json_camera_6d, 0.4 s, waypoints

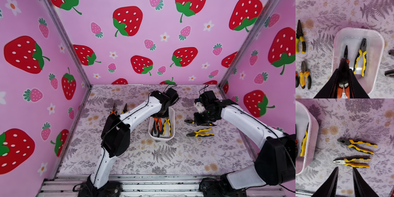R 304 137 761, -4 41 91, 99 -13 11, 37. L 61 101 783, -5 36 93, 100 5 4, 23. Camera 797, -1 -64 -77
{"right": {"position": [0.304, 0.137, 0.761], "rotation": [-0.165, -0.901, 0.402, 0.985, -0.133, 0.106], "gripper": 0.037}, "left": {"position": [0.061, 0.101, 0.783], "rotation": [0.031, -0.931, 0.364, 0.998, 0.048, 0.037], "gripper": 0.023}}

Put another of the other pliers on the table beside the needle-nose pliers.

{"right": {"position": [0.305, 0.137, 0.761], "rotation": [-0.165, -0.900, 0.403, 0.985, -0.133, 0.106], "gripper": 0.037}, "left": {"position": [0.062, 0.087, 0.767], "rotation": [0.007, -0.944, 0.330, 1.000, 0.007, -0.001], "gripper": 0.000}}
